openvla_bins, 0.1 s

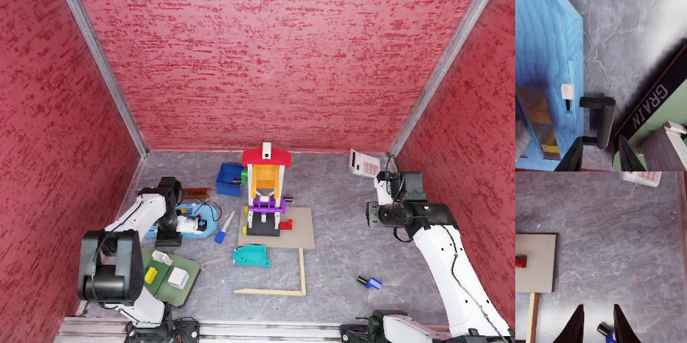R 345 126 775, 0 14 99, 100 2 0, 27. L -286 219 889, -11 61 78, 9 79 -60, 35. Camera 898, 1 -65 -76

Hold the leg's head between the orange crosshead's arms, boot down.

128 128 128 128 128 128 72 126 129 128 127 130 132 90
